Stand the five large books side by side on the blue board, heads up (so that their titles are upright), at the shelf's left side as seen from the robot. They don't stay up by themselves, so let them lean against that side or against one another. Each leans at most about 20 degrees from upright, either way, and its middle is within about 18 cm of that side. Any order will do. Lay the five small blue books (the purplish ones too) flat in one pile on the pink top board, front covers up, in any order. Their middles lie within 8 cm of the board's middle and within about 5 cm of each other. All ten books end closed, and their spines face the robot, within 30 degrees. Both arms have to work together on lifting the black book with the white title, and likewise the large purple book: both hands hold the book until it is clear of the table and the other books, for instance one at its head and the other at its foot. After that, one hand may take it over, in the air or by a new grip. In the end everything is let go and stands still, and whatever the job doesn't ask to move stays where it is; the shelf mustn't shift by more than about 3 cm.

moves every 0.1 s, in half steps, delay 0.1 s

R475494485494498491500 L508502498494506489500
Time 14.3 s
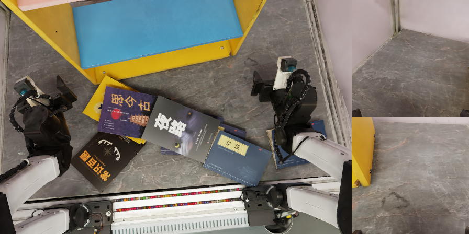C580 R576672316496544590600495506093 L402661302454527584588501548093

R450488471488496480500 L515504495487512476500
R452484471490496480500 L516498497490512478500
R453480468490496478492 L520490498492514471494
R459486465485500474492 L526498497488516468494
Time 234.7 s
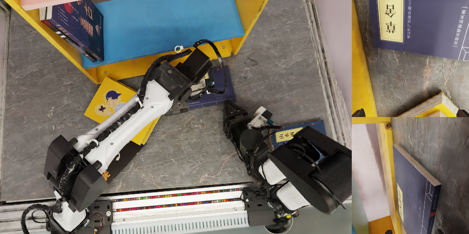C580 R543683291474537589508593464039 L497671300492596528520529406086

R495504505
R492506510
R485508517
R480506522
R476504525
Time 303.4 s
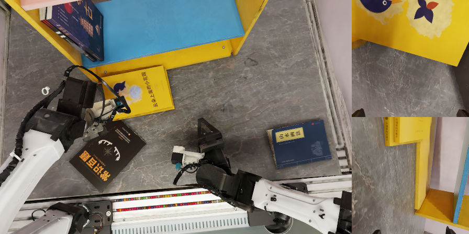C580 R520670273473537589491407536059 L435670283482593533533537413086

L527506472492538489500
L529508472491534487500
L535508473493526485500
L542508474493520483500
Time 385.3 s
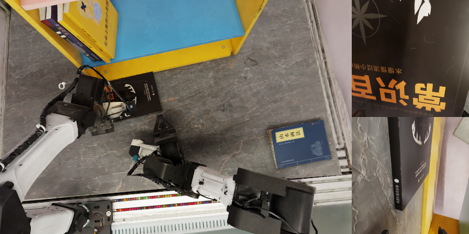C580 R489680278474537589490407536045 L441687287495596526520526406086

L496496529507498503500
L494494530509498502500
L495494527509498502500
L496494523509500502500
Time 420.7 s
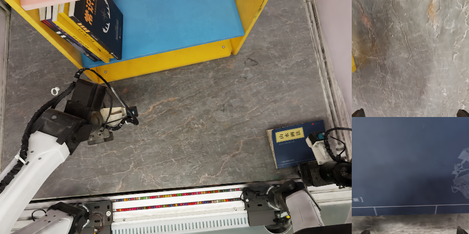C580 R608688238500600503598499517078 L445670279493595529520530407087

hold
hold
hold
hold
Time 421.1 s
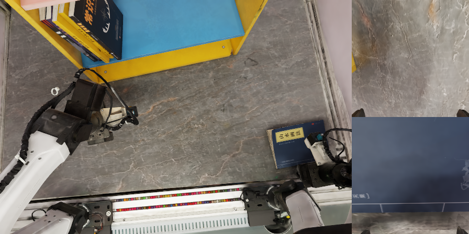C580 R607688237499600502598500517078 L445670279493595529520530407087

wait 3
R502506502
R500512502
R500514502
R503514504
R507514505
R507514505
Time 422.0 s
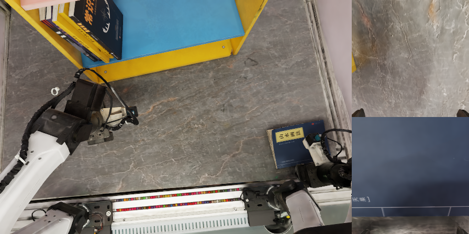C580 R606689237499600502598501517078 L445670279493595529520530407087

R507514505
R507510505
R507508505
R507506505
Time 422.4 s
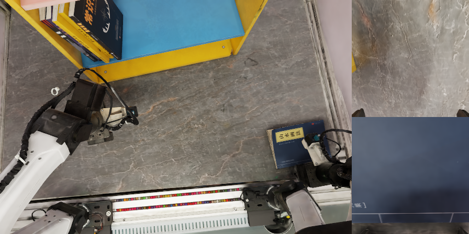C580 R606690237499600501598501517078 L445670279493595529520530407087

R507506505
R507506505
R507506505
R507506505
R507506505
R507506505
R507506505
R507506505
R507506505
R507506505
R505498505
R505488505
R507490505
R507492505
R506494521502496500500
R505494536504492499500
R510494551506480501500
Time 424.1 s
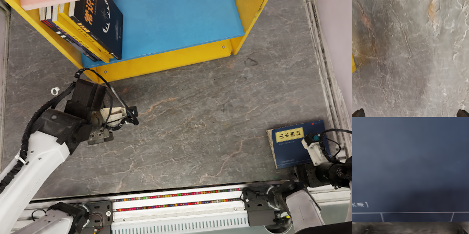C580 R606690238499600501598501519078 L445670279493595529520530407086

R522492559512470498500
R523494567516462501500
R522494571520456500500
R515496577525450503500
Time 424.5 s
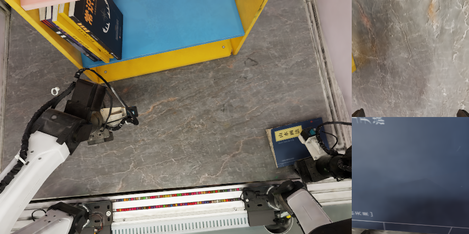C580 R607690243496600500594504534078 L445670279493595529520530407086

R510496582525448505500
R500500500500500500500
R500500500500500500500
R495502487500510498500
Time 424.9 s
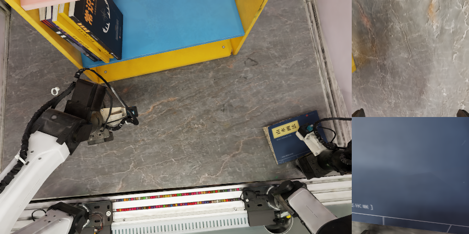C580 R607690245496600501591504541078 L445670279493595529520530407086

R497502494
hold
hold
R497496486
R497492476
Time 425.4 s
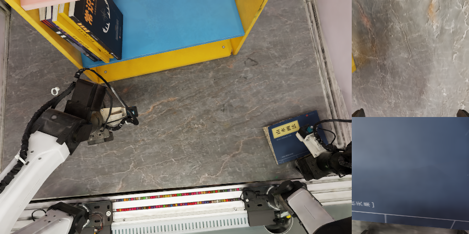C580 R607690245496600501592503540078 L445670279493595529520530407086

R495490473
R492478471
R490470471496496503500
R490474478497496505500
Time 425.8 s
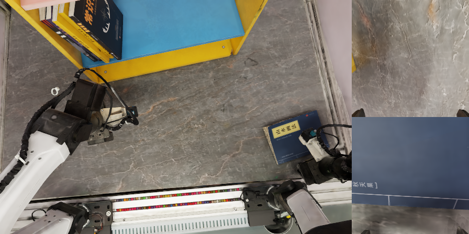C580 R607688241497600502593502537078 L445670279493595529520530407086

R494482489496494503500
R500488498
R507488503
R509488504
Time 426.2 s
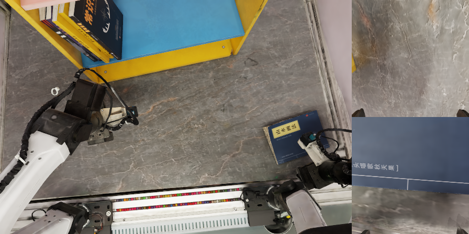C580 R605687238495600500593505538078 L445670279493595529520530407086

R509488506
R507492507
R503496504
hold
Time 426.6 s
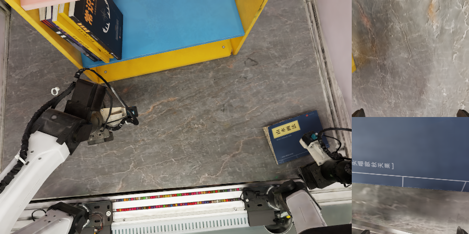C580 R606685239496600500592503539078 L445670279493595529520530407086

hold
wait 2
R500510502508508498500
R500518502512514498500
R500522502514514497500
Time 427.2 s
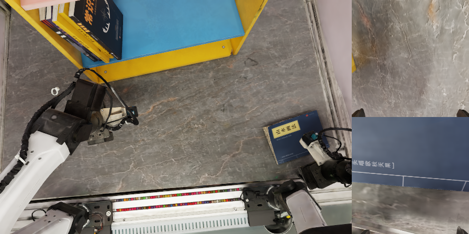C580 R607685239497600501593502537078 L445670279493595529520530407086

R496526503512510500500
R495526507510506500500
R496522509508504500500
R495522507507504503500
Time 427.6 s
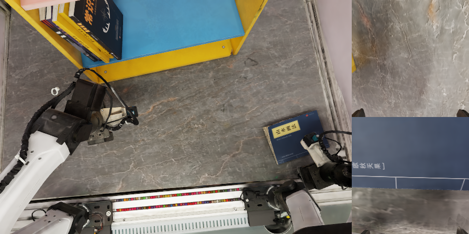C580 R607687238498600504594501534078 L445670279493595529520530407086

R493522505507504503500
R493524505505502503500
R493524503505502503500
R493520503504502501500
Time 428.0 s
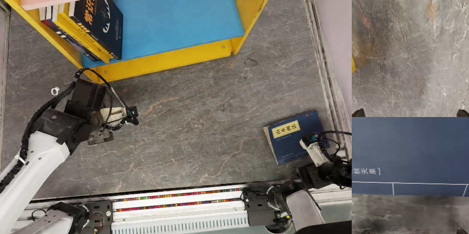C580 R607689239498600504594501534078 L445670279493595529520530407086

R493516503506502501500
R493512503506504501500
R493510503506504501500
R493510503506504501500
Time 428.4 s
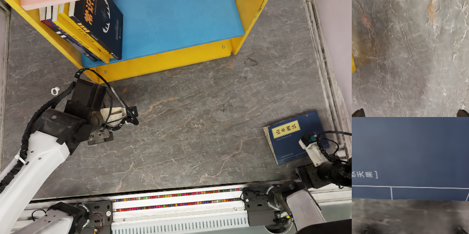C580 R607690239498600504594501534078 L445670279493595529520530407086

R493510503504502501500
R493508503
R494508503
R494508503
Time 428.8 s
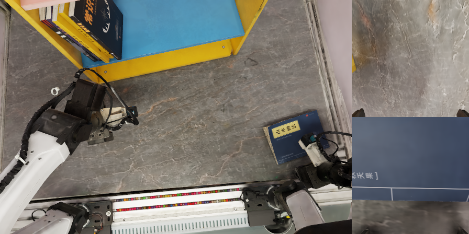C580 R607690239498600505594500534078 L445670279493595529520530407086

R494508503
R492508502
R492508502
R492508502
R492500502
R492492502
R494492513
R498492521
R501494526
R508492531
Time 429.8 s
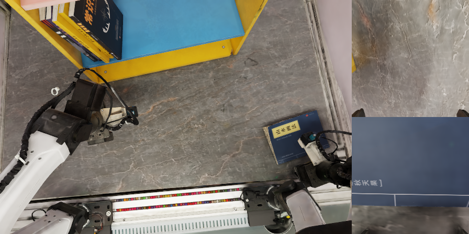C580 R606690240497600506594500534078 L445670279493595529520530407086

R513490536
R516490540
R517490548506488499500
R517492554510474500500
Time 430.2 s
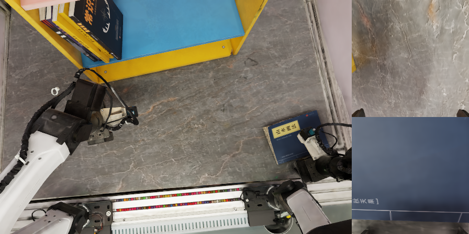C580 R606690244496600505594502534078 L445670279493595529520530407086

R514492560515462501500
R511492565517452503500
R505492568517448505500
R499492569518446507500
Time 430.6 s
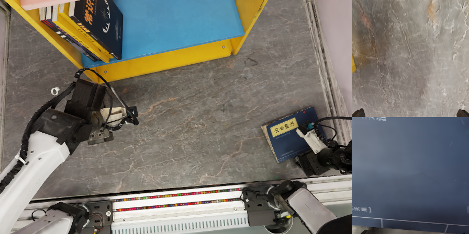C580 R608690251493599508586503550078 L445670279493595529520530407086

R493492569518444507500
R489492567516444509500
R484492564514444508500
R482492563511444506500
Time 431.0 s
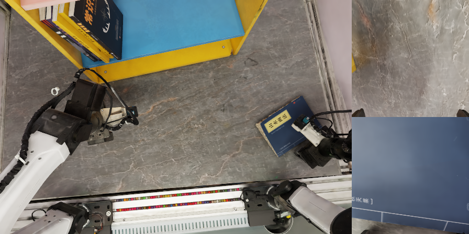C580 R607690260486598511571502570078 L445670279493595529520530407086

R477494558507446505500
R474492556505446503500
R471494552505448503500
R471492548502448502500
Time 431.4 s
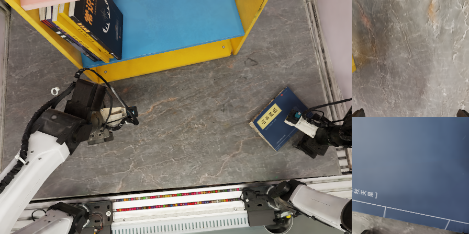C580 R603690268482598509550501586078 L445670279493595529520530407086

R465492539502456502500
R461492532500466502500
R455494521500478502500
R455492519500488502500
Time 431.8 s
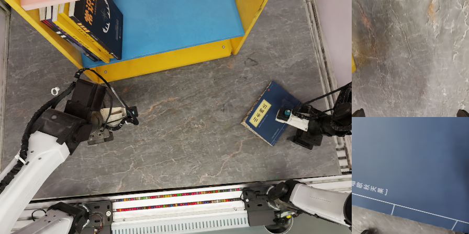C580 R598690273481598507535500594078 L445670279493595529520530407086

R452492517
R452492515
R450492514
R449492512
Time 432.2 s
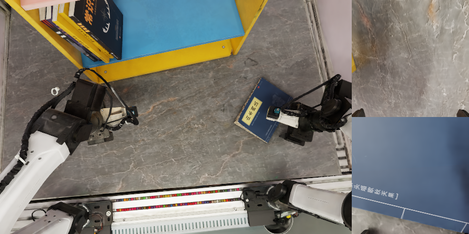C580 R590690275480598506529500596078 L445670279493595529520530407086

R449492512
R451492512
R451492512
R452492513
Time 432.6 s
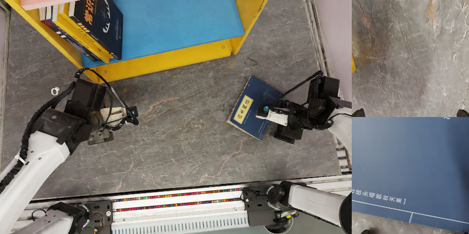C580 R582690277480598506529501596078 L445670279493595529520530407086

R452492513
R452492515
R452492515
R452492515
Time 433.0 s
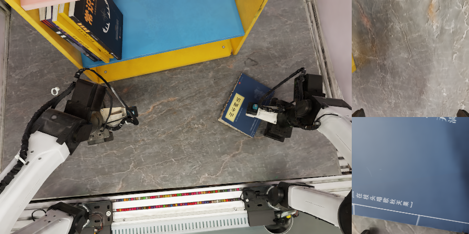C580 R575690278480598505529501596078 L445670279493595529520530407086

R452492517
R453492519
R453492521
R452492526502506498500
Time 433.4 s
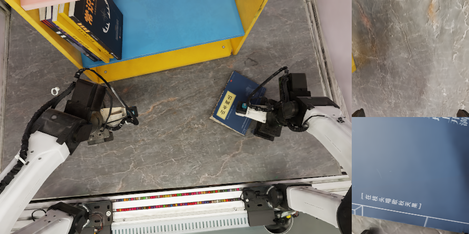C580 R568690278479598505529502596078 L445670279493595529520530407086

R452492528502504498500
R453490532504504497500
R453490532504504497500
R453490530506504497500
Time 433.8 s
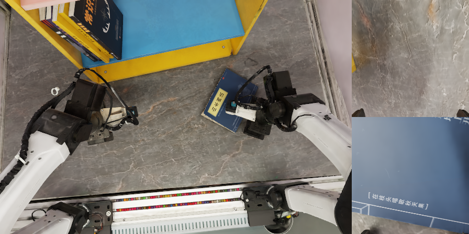C580 R559690279479598504529503596078 L445670279493595529520530407086

R451492532506504497500
R451492532506504497500
R452492534506506497500
R450492534506504499500
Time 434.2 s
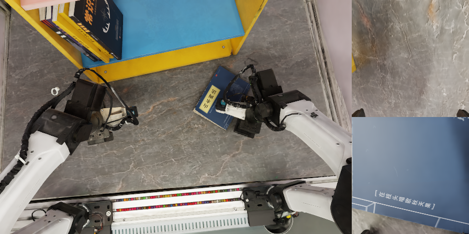C580 R553690280480598503529503596078 L445670279493595529520530407086

R449490532506504499500
R447490533506504499500
R445490533506504499500
R445490533506504499500
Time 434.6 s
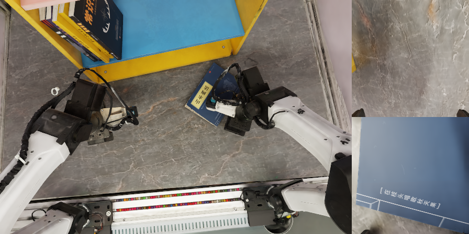C580 R545690282480598503530503595078 L445670279493595529520530407086

R447490531508508498500
R447492529508510498500
R445492523508522498500
R443490519508534498500
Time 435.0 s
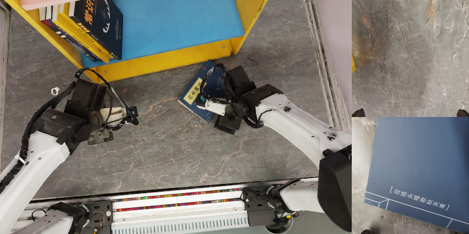C580 R539690283481598503532503595078 L445670279493595529520530407086

R442490517508542498500
R441490520506548501500
R441490524508550500500
R440490528508550500500
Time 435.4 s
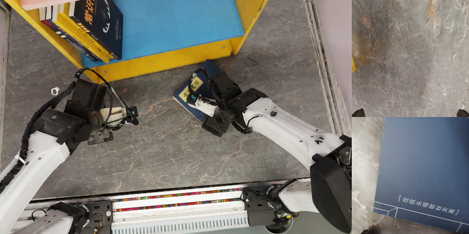C580 R531690282484598506550503586078 L445670279493595529520530407086

R437490531509550502500
R435488533509550502500
R435488535511552502500
R436488537511550502500
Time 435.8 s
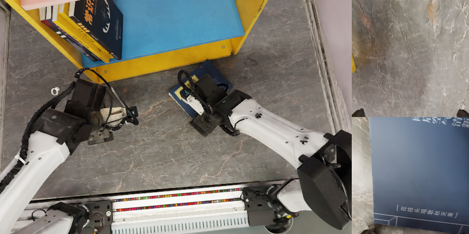C580 R524690282486599509566502575078 L445670279493595529520530407086

R436488539511550502500
R439488540511550502500
R439488544511550502500
R440488546511550502500
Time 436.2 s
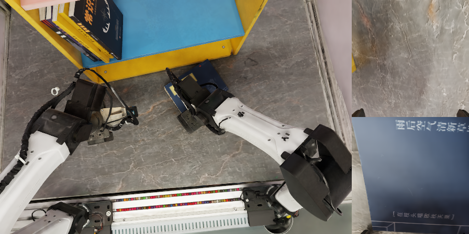C580 R516690284490599512581501559078 L445670279493595529520530407086

R442488546511550502500
R446488547513546502500
R457488543513536502500
R465488539512532500500
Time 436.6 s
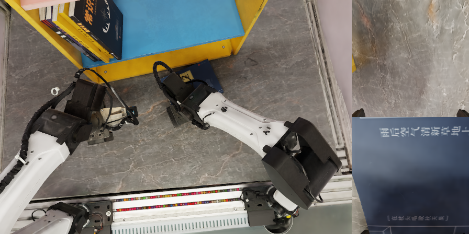C580 R509690287493599513592502540078 L445670279493595529520530407086

R471488538512528500500
R471488538512524500500
R471488538512522500500
R472488536514518499500
